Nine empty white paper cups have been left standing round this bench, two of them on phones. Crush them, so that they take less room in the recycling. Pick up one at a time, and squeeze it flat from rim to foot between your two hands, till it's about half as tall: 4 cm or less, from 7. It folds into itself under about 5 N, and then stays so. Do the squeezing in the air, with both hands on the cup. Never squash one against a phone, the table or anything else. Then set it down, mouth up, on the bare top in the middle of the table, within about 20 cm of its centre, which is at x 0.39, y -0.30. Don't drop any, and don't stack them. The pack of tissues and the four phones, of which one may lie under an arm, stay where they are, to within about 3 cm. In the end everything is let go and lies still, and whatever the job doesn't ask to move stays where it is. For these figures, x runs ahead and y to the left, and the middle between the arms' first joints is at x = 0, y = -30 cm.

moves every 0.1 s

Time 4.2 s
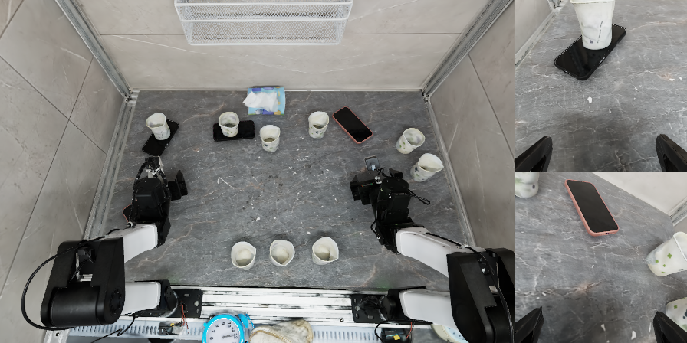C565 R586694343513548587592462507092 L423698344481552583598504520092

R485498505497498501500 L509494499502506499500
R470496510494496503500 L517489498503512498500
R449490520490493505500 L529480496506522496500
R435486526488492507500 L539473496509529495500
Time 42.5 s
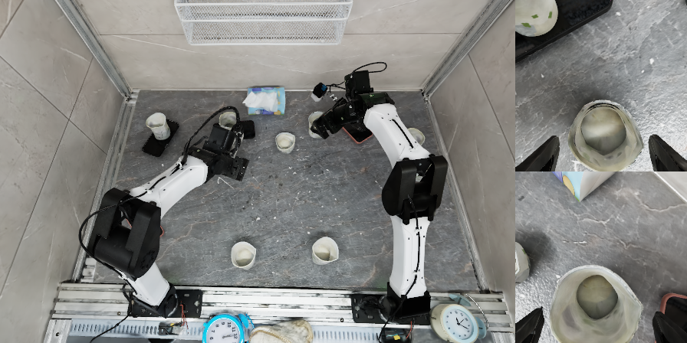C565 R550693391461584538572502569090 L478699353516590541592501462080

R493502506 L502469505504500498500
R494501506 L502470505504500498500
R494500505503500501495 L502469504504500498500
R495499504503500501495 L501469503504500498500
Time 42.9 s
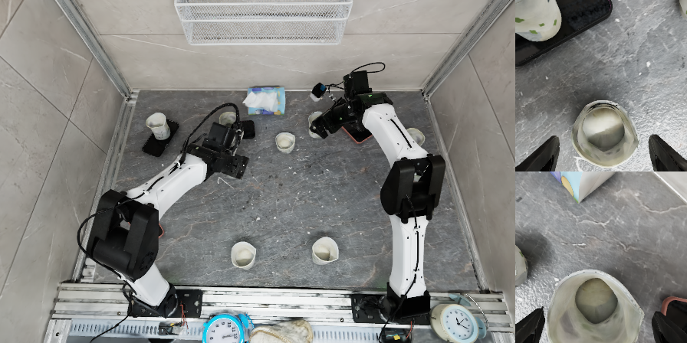C565 R550694392461583539572502569088 L478696353516590542592501462080

R495499503 L501470503504500498500
R495501501501500500490 L501469504504500498500
R496501500501500500490 L502469504504500498500
R496501500500500500494 L502470504504500498500
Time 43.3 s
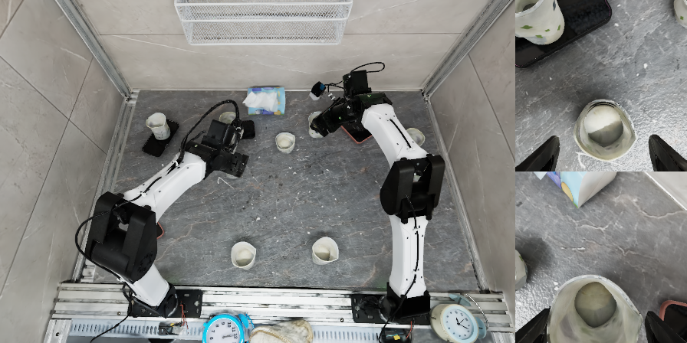C565 R549694392461583540572501569077 L478694353516589542592501462080

R498500500500500500475 L502472503504500498500
R500498499500500500475 L501475503504500499500
R501499500500500500486 L501477503504500499500
R501499499500500500495 L501477503504500498500
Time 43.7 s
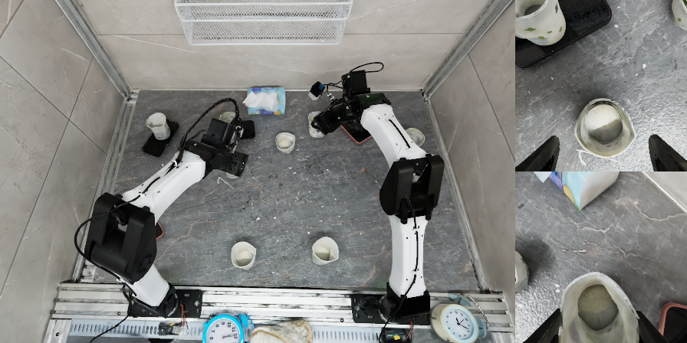C565 R548693393460582540572501570057 L478693353516590541593501462080

R501499499500500500495 L502477503504500498500
R501499499499500500495 L502477504504501498500
R501499499499500500505 L501480504504500498500
L501487503503500499500
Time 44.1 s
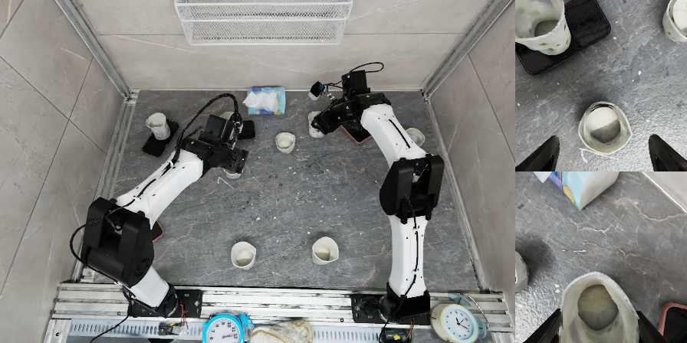C565 R548693393460582540572501570057 L478687354517588545593501462080

L500497500
L500503499
L500503499
L500503500
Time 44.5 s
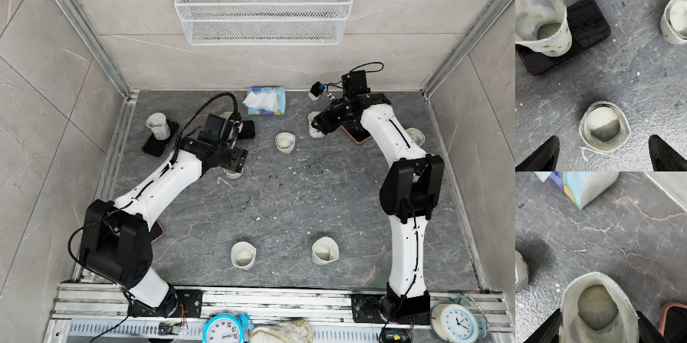C565 R548693392460583540572501569057 L478686354517588545593501462080

L500503500
L500503500
L500503500
L500503500
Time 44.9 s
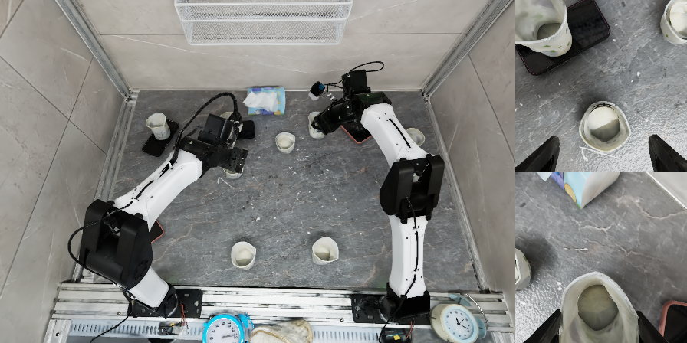C565 R548693392460583539572501569057 L478686354517588545593501462080

L500503500
L500503500
L500502500
L500502500
L500502500
L500502500
L500502500
L500502500
L500502500
L500502500
L500502500
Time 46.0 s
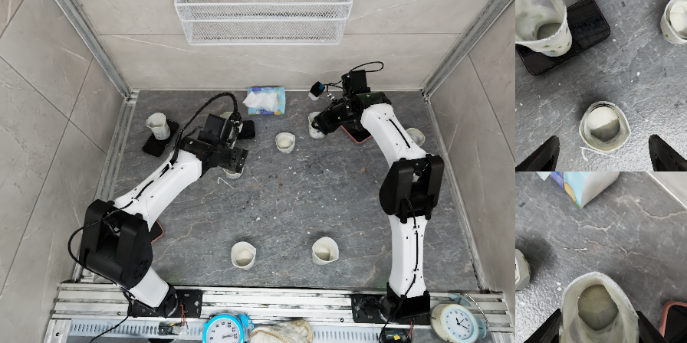C565 R548693392461583539572501569056 L478686354517588545593501462080

R500490500500501502500 L502488499501502499489
R499480500499502504500 L503475498501503498489
R497464493495505510500 L510464494506509492482
R494454483491507516500 L518456490510515486488
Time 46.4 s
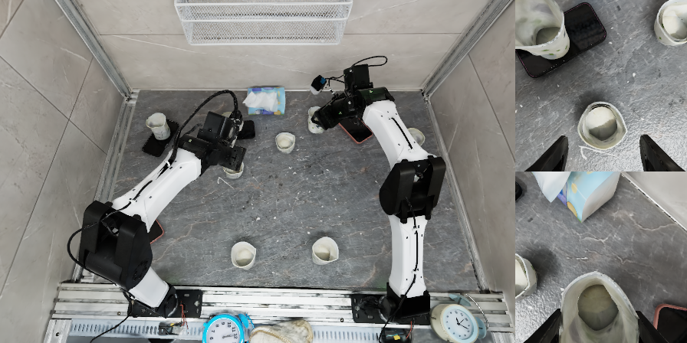C565 R547688394459581542573502569056 L479684354519588544592500461064

R491457467486510523500 L523460485514521482482
R489457455483512527500 L526467483517524479487
R485453447484514531500 L527475485518526477481
R480448450488515533500 L528476488519527476488
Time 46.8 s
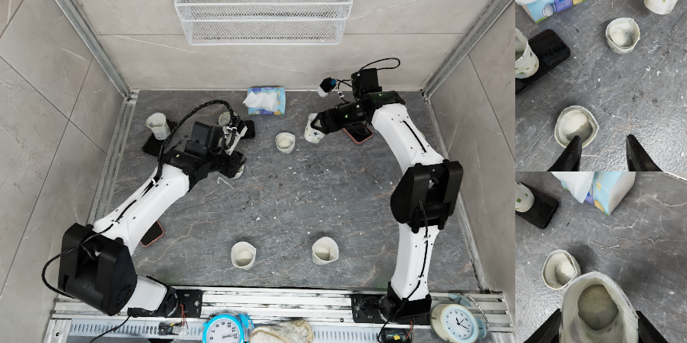C565 R545682380444576533577533554056 L485678347545576546580487442038

R478451454490515535500 L531472490521528475482
R478456457490515535500 L532466490523528474488
R478460459490515535500 L532463488524528473482
R479461460490515535500 L531461487525528473488
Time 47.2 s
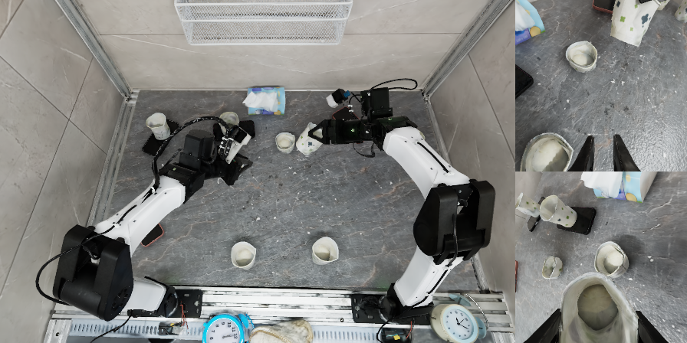C565 R540675366429561535570562534056 L493677343571558541561479424015

R479458460491515535500 L530460486525529473493
R477456460492514536500 L529460484526529473500
R476454459492514536500 L528465483525529474500
R477454459492514535500 L527472480523528475500
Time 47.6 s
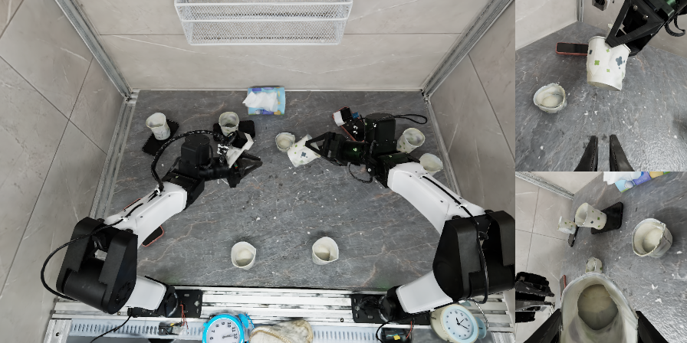C565 R534670351419543541551585512056 L501670340590531530536482408012

R481456463493513533500 L523474480521526476500
R483457467495513530500 L521472480519524478500
R488461475497512525500 L517472481518521481500
R492466480498511521500 L514474480516518484500
